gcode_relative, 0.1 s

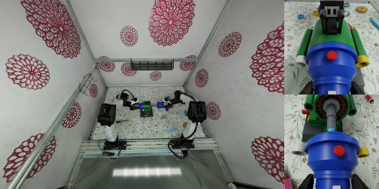R 360 -177 112, 5 82 -58, 99 4 14, 51. L 350 96 110, 3 -91 -42, -100 -3 0, 51. Camera -137 65 878, 65 -1 -76, -2 -100 0

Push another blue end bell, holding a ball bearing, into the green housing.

T1 G91 G1 X-0.2 Y6.2 Z0.0 A0.0 B-0.2 C0.1 S10.5
T2 G91 G1 X0.0 Y0.0 Z0.0 A0.0 B0.0 C0.0 S9.9
